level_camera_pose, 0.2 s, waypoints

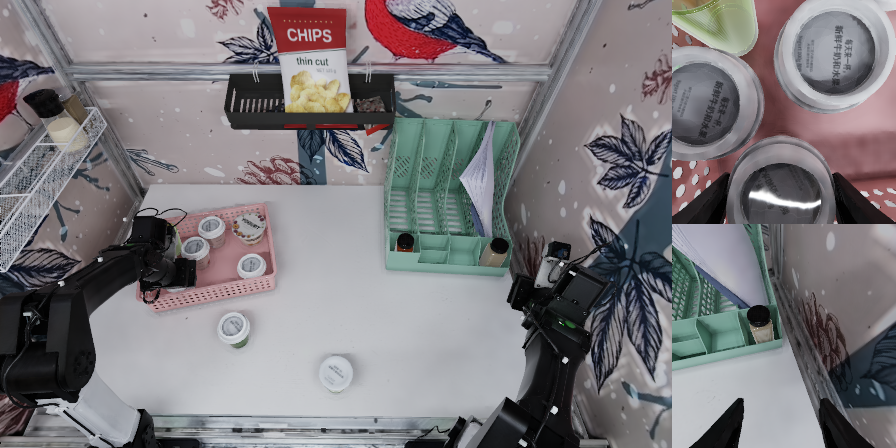R 416 691 408, 25 59 77, 95 0 -31, 54. L -391 808 488, -4 93 37, 99 0 10, 73. Camera 877, 0 77 64, 100 0 0
R604673352525559577595500469054 L402702372496593537599500510073

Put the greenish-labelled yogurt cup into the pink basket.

R604673352525559577595501469054 L402703371497593535599500510085
